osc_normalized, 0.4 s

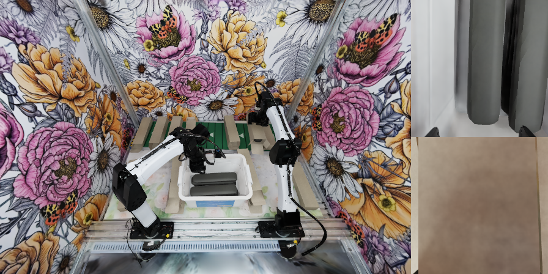R 546 -260 167, 40 10 -91, -7 -99 -14, 70. L 233 62 188, 3 -27 -96, -100 -7 -2, 66. Camera -176 30 853, 67 2 -74, 0 -100 -3

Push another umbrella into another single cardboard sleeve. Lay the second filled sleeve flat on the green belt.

[0.186, 0.063, -0.337, -0.002, -0.033, 0.084, -0.34, -0.005, 0.002, -0.001, 0.004, 0.005, -0.006, -0.39]
